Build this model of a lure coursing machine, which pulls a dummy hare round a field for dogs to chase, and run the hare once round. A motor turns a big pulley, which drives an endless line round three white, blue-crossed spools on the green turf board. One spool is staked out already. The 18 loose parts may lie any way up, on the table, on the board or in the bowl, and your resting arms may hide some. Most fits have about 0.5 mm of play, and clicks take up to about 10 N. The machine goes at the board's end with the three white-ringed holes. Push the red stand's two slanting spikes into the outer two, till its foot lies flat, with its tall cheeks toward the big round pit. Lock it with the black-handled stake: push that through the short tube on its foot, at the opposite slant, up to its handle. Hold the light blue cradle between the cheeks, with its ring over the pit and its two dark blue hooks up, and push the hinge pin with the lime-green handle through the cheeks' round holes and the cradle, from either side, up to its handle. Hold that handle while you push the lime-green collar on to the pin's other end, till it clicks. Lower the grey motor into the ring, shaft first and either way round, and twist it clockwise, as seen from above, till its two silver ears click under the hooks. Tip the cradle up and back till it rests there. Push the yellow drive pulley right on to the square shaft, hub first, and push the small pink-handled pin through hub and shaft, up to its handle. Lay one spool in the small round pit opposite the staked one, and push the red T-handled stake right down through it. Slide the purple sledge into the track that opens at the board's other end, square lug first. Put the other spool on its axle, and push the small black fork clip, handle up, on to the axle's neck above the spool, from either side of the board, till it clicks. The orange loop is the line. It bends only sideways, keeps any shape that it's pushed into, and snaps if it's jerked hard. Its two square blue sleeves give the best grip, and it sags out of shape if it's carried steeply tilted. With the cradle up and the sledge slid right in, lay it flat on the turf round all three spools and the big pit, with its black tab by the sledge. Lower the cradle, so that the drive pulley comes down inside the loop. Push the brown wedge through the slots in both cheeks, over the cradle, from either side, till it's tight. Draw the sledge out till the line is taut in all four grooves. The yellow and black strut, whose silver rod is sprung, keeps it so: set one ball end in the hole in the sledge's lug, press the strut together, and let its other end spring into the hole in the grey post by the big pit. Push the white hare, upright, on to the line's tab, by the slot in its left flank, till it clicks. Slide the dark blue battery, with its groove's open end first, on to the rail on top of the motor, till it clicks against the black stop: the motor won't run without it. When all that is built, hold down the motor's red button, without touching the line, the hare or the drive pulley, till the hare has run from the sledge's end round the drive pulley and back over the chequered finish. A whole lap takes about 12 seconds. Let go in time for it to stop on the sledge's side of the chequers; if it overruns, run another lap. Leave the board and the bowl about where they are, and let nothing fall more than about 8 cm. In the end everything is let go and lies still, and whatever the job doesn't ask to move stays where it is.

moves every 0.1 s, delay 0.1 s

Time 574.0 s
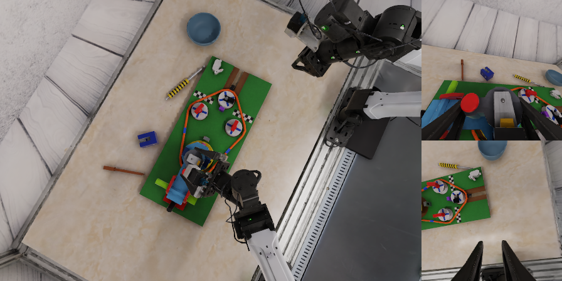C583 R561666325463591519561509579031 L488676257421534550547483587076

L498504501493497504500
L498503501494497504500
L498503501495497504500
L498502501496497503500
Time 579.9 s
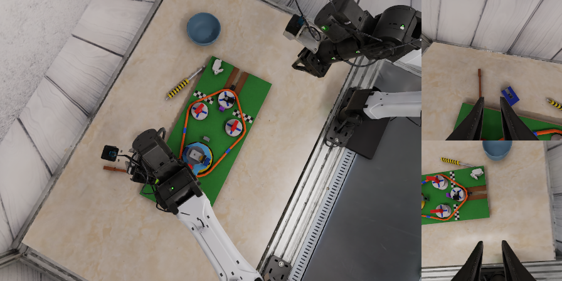C583 R561666325463591519555506583031 L447673259429567520526499597025

L473543487498496492500
L473543488499496493500
L474541490499496494500
L477538491499497495500
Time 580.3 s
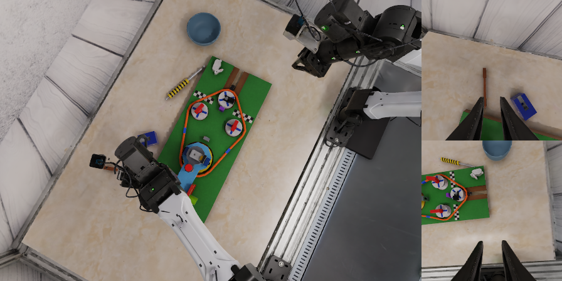C583 R561666325463591519555506583031 L439684255433573515521499598025

L483529494500498496500
L485525496
L486521498500499499500
L485521499
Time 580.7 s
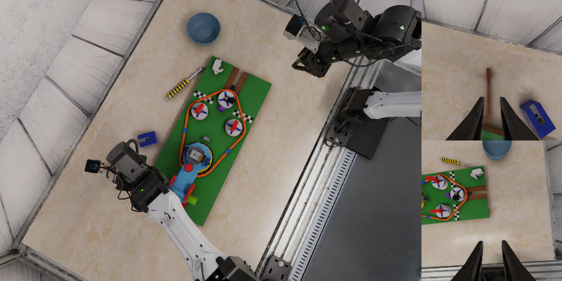C583 R561666325463591519555506583031 L434692253436576513519499598025

L487522498499499499500
L490520497
L490518497
L491516498
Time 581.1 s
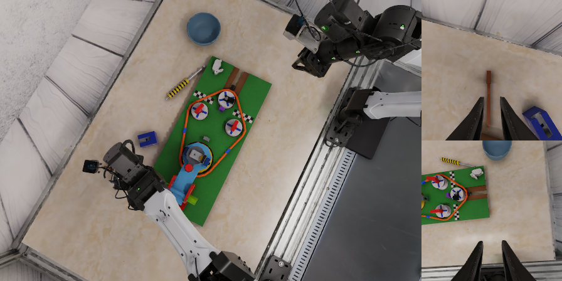C583 R561666325463591519555506583031 L431695253437576513518498598025

L490517498
L490519497499499499500
L491519497
L492517496
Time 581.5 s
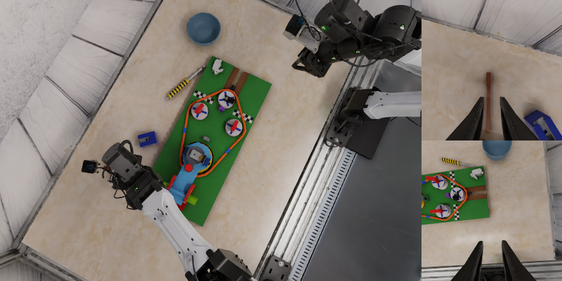C583 R561666325463591519555506583031 L430697253437576513518497598025

L494514497
L495512497
L496511498
L496511497
L496512497
